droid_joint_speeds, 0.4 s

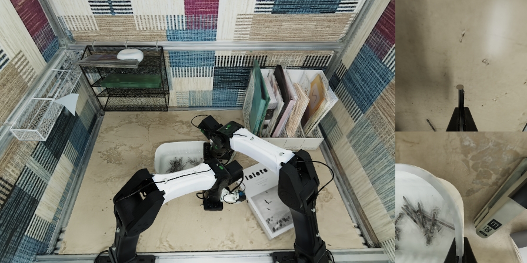R joints 40 120 105 -58 4 40, 371 -11 99, 23 13 -96, 0 -99 -13, 5. L joints -58 111 83 -63 -2 33, 192 4 61, -1 2 -100, -100 2 1, 5. Camera -112 62 886, 62 -2 -78, -2 -100 0

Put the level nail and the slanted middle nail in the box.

[0.00, 0.00, 0.00, 0.00, 0.00, 0.00, 1.00, 0.00, 0.00, 0.00, 0.01, 0.00, 0.00, 1.00]
